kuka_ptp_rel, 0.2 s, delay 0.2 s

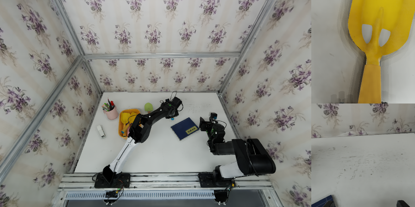R joints 1 85 13 59 2 3, 362 -300 122, 97 -2 -22, -3 -100 -5, 59. L joints -42 149 129 -43 -10 -52, 468 -78 26, 45 -16 -88, 15 -96 25, 33. Camera -129 47 877, 64 0 -76, 0 -100 -1

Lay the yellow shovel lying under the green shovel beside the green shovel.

R: GRIP(59.8)
L: PTP_REL {A1 0.90, A2 -1.92, A3 2.98, A4 -6.15, A5 0.58, A6 1.77}
L: GRIP(33.1)
